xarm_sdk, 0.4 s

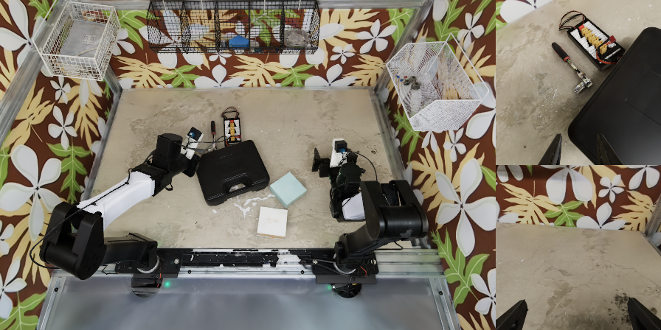R 349 -286 110, 98 5 -19, 6 -100 4, 95. L 331 176 116, 69 -27 -67, -49 -85 -17, 35. Camera -170 -22 928, 49 2 -87, 1 -100 -2
right.set_servo_cartesian([349.5, -286.2, 110.4, 166.8, -78.6, 16.5])
right.set_gripper_position(850)
left.set_servo_cartesian([330.5, 176.0, 116.1, -165.9, -46.5, -40.4])
left.set_gripper_position(310)

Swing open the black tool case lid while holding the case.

left.set_servo_cartesian([316.6, 125.9, 107.4, -170.6, -30.6, -53.0])
left.set_gripper_position(304)
